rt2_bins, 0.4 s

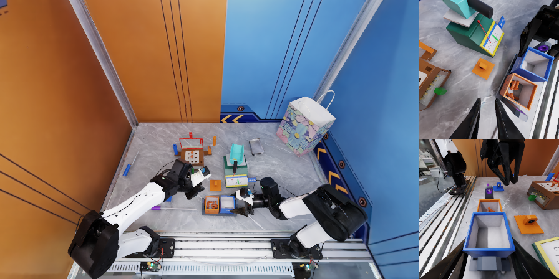R 171 -48 70, 2 94 -33, 100 -2 0, 62. L 231 100 117, 29 -57 -77, -89 -46 0, 23. Camera -124 54 879, 64 1 -76, 1 -100 0

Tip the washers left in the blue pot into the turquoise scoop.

0 128 128 120 128 128 128 198 128 128 128 128 128 128 190
